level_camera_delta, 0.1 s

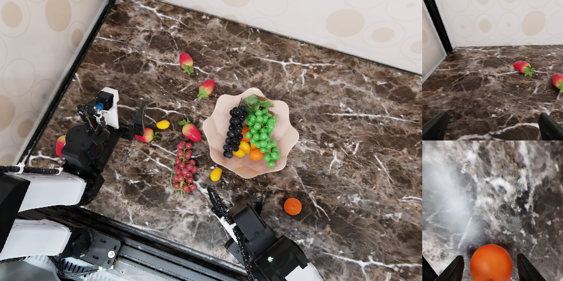R 81 723 -33, -15 98 14, 68 0 73, 58. L -219 642 295, 25 23 94, 96 7 -27, 94. Camera 748, 0 96 28, 100 0 0

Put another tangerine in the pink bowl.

R502509500499501499493 L500500500
